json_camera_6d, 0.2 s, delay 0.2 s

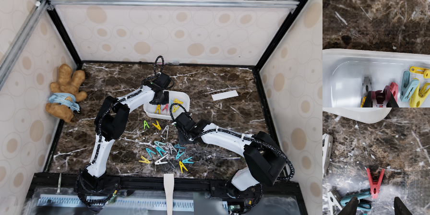R 127 149 962, -3 22 97, 99 -10 6, 53. L 1 -39 1074, 15 14 98, 99 -1 -15, 16. Camera 961, 0 -50 -87
{"right": {"position": [0.127, 0.149, 0.962], "rotation": [-0.107, -0.971, 0.216, 0.994, -0.097, 0.057], "gripper": 0.053}, "left": {"position": [0.001, -0.039, 1.074], "rotation": [0.010, -0.990, 0.144, 0.988, -0.012, -0.151], "gripper": 0.016}}

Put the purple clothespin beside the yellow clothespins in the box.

{"right": {"position": [0.123, 0.160, 0.998], "rotation": [-0.079, -0.974, 0.211, 0.996, -0.070, 0.047], "gripper": 0.054}, "left": {"position": [-0.001, -0.054, 1.041], "rotation": [-0.001, -0.991, 0.135, 0.988, -0.022, -0.154], "gripper": 0.036}}
